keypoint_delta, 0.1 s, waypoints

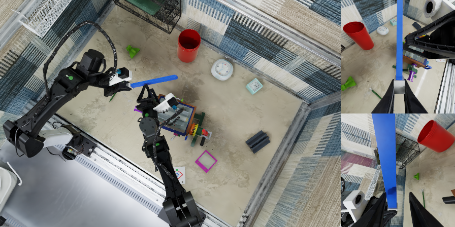R -84 926 267, -7 11 99, 37 93 -8, 47. L -170 944 287, 77 63 -2, 6 -10 -99, 17. Camera 1189, 0 98 18, 100 0 0

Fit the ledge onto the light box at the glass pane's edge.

R501497446493499501510501501 L499500500501500518503497485
